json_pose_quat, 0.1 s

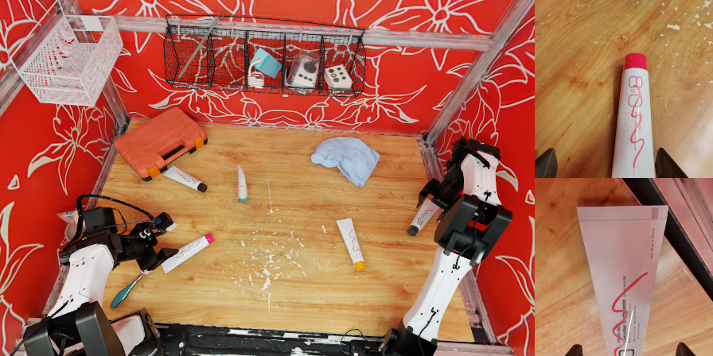R 398 -471 50, -15 11 -98, -65 -76 1, 63. L 235 286 80, 47 -53 -71, -79 -61 -6, 66. Camera -85 25 883, 56 1 -83, 5 -100 3
{"right": {"position": [0.398, -0.471, 0.050], "rotation": [0.027, -0.934, 0.344, 0.092], "gripper": 0.063}, "left": {"position": [0.235, 0.286, 0.080], "rotation": [0.143, 0.824, -0.417, 0.355], "gripper": 0.066}}

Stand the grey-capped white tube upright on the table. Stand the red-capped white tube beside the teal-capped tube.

{"right": {"position": [0.404, -0.473, 0.028], "rotation": [0.039, -0.934, 0.343, 0.096], "gripper": 0.061}, "left": {"position": [0.251, 0.272, 0.056], "rotation": [0.137, 0.821, -0.418, 0.364], "gripper": 0.065}}
